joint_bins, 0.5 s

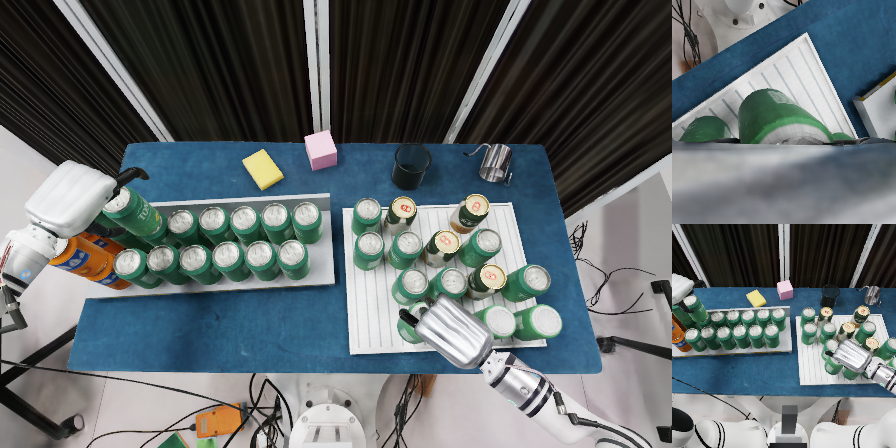R joints 26 -52 -4 -121 -108 62 -38, 280 -176 184, 11 26 -96, 47 84 28, 65, tips -27 84 132, -36 136 143, -42 84 99, -60 84 95, -65 80 62. L joints -38 -33 -4 -100 86 56 -10, 453 338 308, 22 -37 -90, 82 -43 37, 89, tips 19 74 139, 30 151 143, 34 83 89, 46 79 72, 62 74 65. Camera 198 -12 861, 38 0 -93, 1 -100 0

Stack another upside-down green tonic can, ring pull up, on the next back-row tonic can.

131 116 136 140 124 158 185 43 128 128 128 128 128 128 128 128 128 128 128 128 128 128 128 159 85 122 123 133 189 127 244 128 128 128 128 128 128 128 128 128 128 128 128 128 128 128
